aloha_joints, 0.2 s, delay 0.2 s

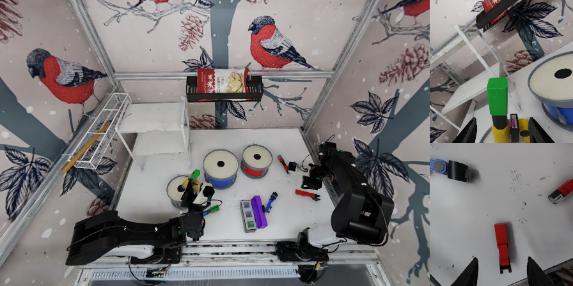R joints -18 85 66 -65 -8 -82, 265 -371 126, 12 11 -99, 89 -44 6, 50. L joints -75 64 14 50 -78 32, 215 137 218, 100 5 -1, 4 -84 -55, 52. Camera -124 59 879, 65 -1 -76, -1 -100 0
[-1.314, 1.123, 0.246, 0.868, -1.358, 0.562, 0.55, -0.321, 1.491, 1.149, -1.128, -0.133, -1.436, 0.53]

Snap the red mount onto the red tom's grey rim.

[-1.314, 1.123, 0.246, 0.868, -1.358, 0.562, 0.55, -0.424, 1.573, 1.141, -1.117, -0.092, -1.647, 0.53]
